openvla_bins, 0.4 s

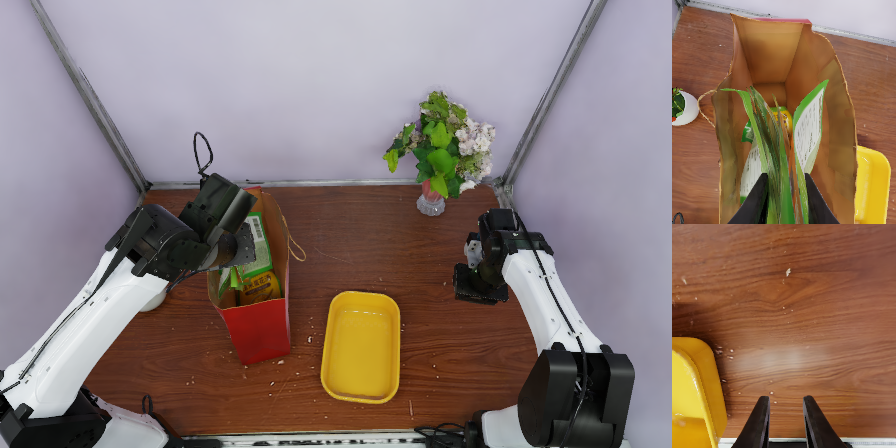R 280 156 828, -9 49 87, 99 16 1, 28. L -183 42 689, 0 6 100, 98 -19 1, 25. Camera 886, -1 -62 -78

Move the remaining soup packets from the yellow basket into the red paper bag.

128 128 128 128 128 128 77 128 145 159 119 117 123 0
